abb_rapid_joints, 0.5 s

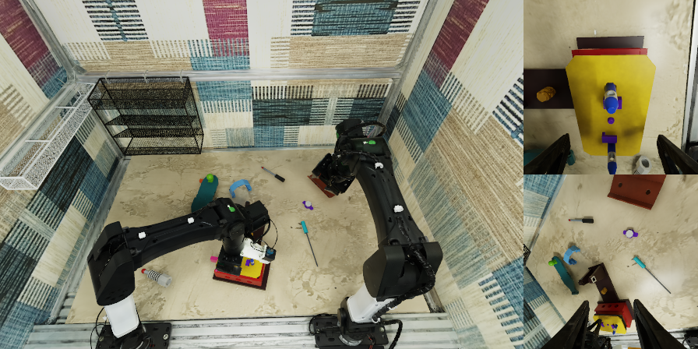R joints 3 90 97 -73 -14 45, 355 -247 257, 36 26 -90, -56 -71 -43, 48. L joints -58 106 87 -71 -2 46, 187 15 114, 1 2 -100, -97 25 0, 88. Camera -122 -65 881, 63 0 -77, -3 -100 -2
T_ROB_R: MoveAbsJ [3.1,90.5,97.2,-73.1,-14.0,45.4], vmax, fine, tool0;
T_ROB_R: g_MoveTo 48.0;
T_ROB_L: MoveAbsJ [-58.0,106.3,87.2,-71.4,-1.7,46.3], vmax, fine, tool0;
T_ROB_L: g_MoveTo 87.8;

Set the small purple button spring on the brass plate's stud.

T_ROB_R: MoveAbsJ [5.1,101.0,102.9,-74.1,-9.2,20.1], vmax, fine, tool0;
T_ROB_R: g_MoveTo 46.9;
T_ROB_L: MoveAbsJ [-58.0,105.7,87.6,-71.6,-1.7,46.3], vmax, fine, tool0;
T_ROB_L: g_MoveTo 86.7;
